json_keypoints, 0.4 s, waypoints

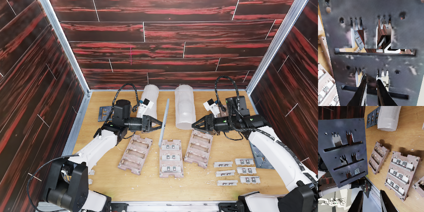R 281 -101 263, 20 85 -49, 18 -53 -83, 24. L 293 50 256, 4 -98 -17, -38 -17 91, 13. Camera -111 57 890, 63 0 -78, 0 -100 -1
{"right": {"points": [256.6, -202.2, 322.1, 277.0, -89.2, 280.9, 284.6, -112.2, 244.7]}, "left": {"points": [287.6, 167.8, 276.7, 286.2, 46.7, 271.3, 298.9, 52.5, 241.2]}}

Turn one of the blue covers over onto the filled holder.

{"right": {"points": [256.3, -204.3, 347.8, 269.5, -84.3, 330.4, 279.6, -98.7, 291.4]}, "left": {"points": [221.4, 109.5, 278.3, 244.4, -5.6, 305.2, 250.2, -7.2, 286.1]}}
